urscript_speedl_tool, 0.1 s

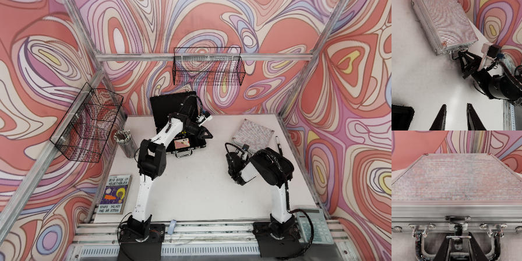R 290 863 535, 52 27 81, 84 -1 -53, 23. L 73 738 569, 83 56 -3, 35 -56 -75, 25. Camera 892, 0 77 64, 100 0 0

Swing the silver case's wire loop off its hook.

speedl(in_tool([0.000, 0.000, 0.000, 0.00, 0.00, 0.00]), a=5) # right
rq_move(206) # right
speedl(in_tool([0.000, 0.000, 0.000, 0.00, 0.00, 0.00]), a=5) # left
rq_move(184) # left
